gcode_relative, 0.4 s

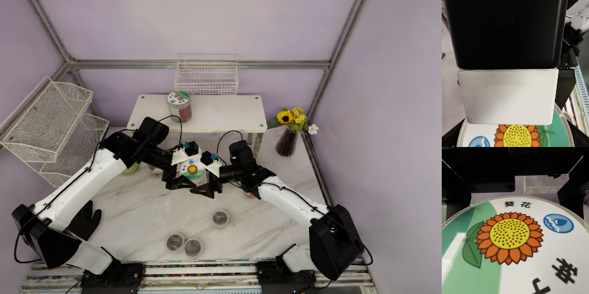R 242 13 258, 0 96 -27, 100 -1 -2, 83. L 243 16 298, 0 -76 -65, -100 0 1, 91. Camera -133 -60 885, 64 -2 -77, -2 -100 1

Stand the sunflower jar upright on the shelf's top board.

T1 G91 G1 X5.0 Y-24.1 Z15.6 A0.0 B0.3 C-3.3 S78.7
T2 G91 G1 X-0.8 Y43.3 Z3.0 A0.6 B0.3 C3.3 S92.6
